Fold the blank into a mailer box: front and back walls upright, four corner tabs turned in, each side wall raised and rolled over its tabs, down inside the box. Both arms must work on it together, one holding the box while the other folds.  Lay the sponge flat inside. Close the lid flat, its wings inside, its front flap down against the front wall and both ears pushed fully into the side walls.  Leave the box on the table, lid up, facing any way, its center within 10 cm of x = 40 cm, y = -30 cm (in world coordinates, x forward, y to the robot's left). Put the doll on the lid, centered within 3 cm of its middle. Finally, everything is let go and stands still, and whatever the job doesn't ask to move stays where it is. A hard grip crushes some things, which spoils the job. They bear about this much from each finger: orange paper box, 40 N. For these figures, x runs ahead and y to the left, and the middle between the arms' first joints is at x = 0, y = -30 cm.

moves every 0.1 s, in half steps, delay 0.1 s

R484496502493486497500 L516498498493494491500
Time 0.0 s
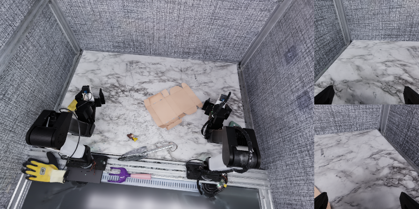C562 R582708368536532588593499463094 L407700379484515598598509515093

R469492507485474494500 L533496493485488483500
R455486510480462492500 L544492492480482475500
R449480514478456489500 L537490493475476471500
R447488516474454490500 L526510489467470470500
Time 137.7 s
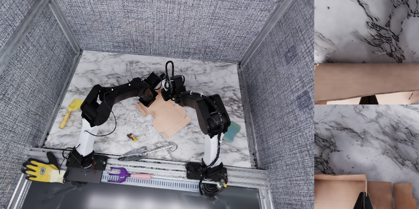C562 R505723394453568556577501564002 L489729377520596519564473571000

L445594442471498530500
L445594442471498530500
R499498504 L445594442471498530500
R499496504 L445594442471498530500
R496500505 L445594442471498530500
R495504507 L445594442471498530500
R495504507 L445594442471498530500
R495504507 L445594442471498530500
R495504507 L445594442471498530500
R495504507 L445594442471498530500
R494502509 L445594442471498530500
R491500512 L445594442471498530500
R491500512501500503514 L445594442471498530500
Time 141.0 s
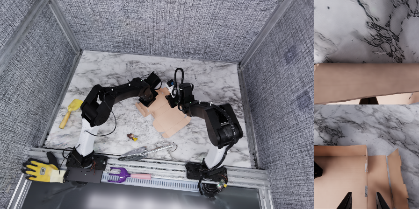C562 R513718383451562561579502561033 L489729377520596519564473571000

R528454479531500519505 L445594442471498530500
R521458489526500515500 L445594442471498530500
R516454493525500514508 L445594442471498530500
R513454494525500514508 L445594442471498530500
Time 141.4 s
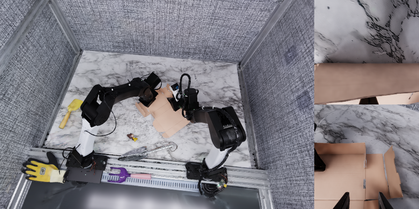C562 R517717379447553566579502561039 L489729377520596519564473571000

R517462489521502513505 L445594442471498530500
R519466490520502510500 L445594442471498530500
R516464491518502509500 L445594442471498530500
R516464491518502509500 L445594442471498530500
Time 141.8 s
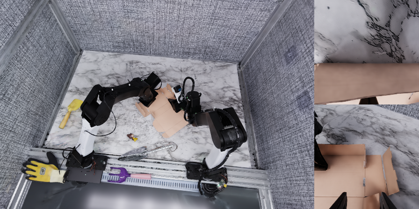C562 R518716378445548569579502562044 L489729377520596519564473571000

R517466489518502509500 L445594442471498530500
R514468491516502508500 L445594442471498530500
R510468495512502507500 L445594442471498530500
R507468498511502504500 L445594442471498530500
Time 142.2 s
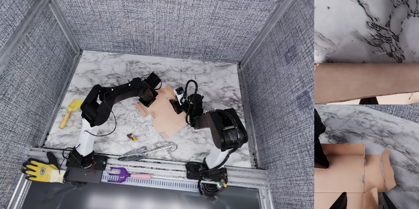C562 R520716376444544570579502562044 L489729377520596519564473571000

R506470500511502504500 L445594442471498530500
R506474500509502504500 L445594442471498530500
R507476498507502503500 L445594442471498530500
R507480498506502502500 L445594442471498530500
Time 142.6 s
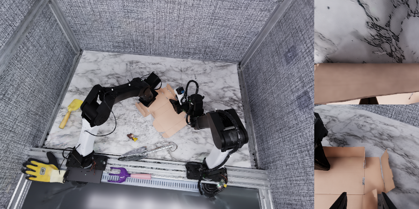C562 R520714376443541571579501562044 L489729377520596519564473571000

R504488500 L445594442471498530500
R503496499 L445594442471498530500
R503504499 L445594442471498530500
R501504498 L445594442471498530500
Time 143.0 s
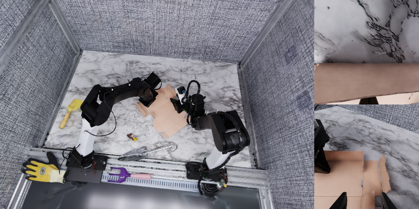C562 R521711376444539573579500561044 L489729377520596519564473571000

L445594442471498530500
L445594442471498530500
L445594442471498530500
L445594442471498530500
L445594442471498530500
L445594442471498530500
L445594442471498530500
L445594442471498530500
L445594442471498530500
L445594442471498530500
L445594442471498530500
L445594442471498530500
R503512503500500500506 L445594442471498530500
R506522507500500500506 L445594442471498530500
R505532509500500500505 L445594442471498530500
R505540509 L445594442471498530500
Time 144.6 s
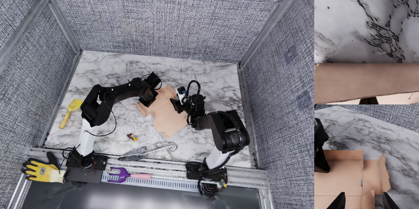C562 R521712376444539573579501561049 L489729377520596519564473571000

R503536508 L445594442471498530500
R502528507 L445594442471498530500
R502520507 L445594442471498530500
R500512504 L445594442471498530500
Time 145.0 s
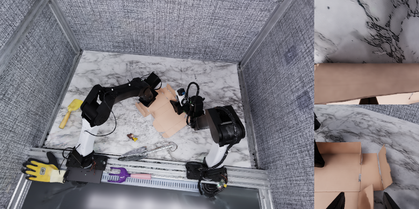C562 R522719377444541572580502561050 L489729377520596519564473571000

R500512504 L445594442471498530500
R500516504 L445594442471498530500
R501524503 L445594442471498530500
R501524503 L445594442471498530500
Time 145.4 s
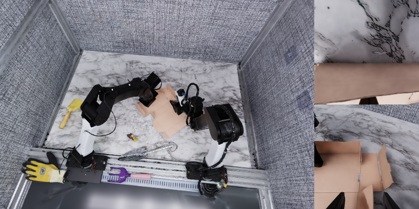C562 R522720377444540573579501561050 L489729377520596519564473571000

R501516503 L445594442471498530500
R501508503 L445594442471498530500
R501506503 L445594442471498530500
R501506503 L445594442471498530500
